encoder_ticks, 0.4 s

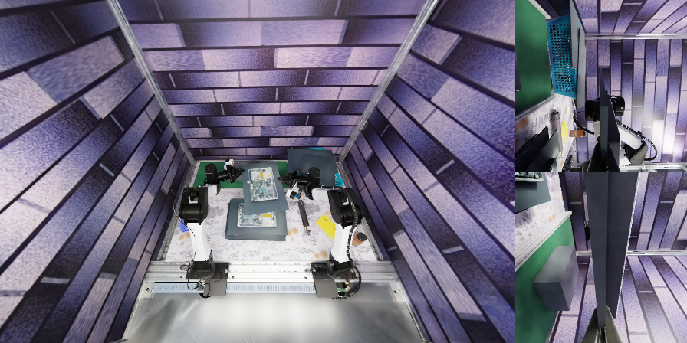R joints 11 118 64 56 -74 -89, 422 -65 199, 12 99 0, 0 0 100, 3. L joints 1 122 71 52 74 -91, 481 147 201, 28 -96 1, 0 0 100, 3. Camera -99 47 920, 63 1 -78, 0 -100 -2
2172,3396,2775,2682,1209,1040,3,2054,3435,2852,2641,2885,1011,3

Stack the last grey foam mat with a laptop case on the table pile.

2173,3395,2770,2681,1217,1043,0,2052,3440,2853,2648,2884,1008,43
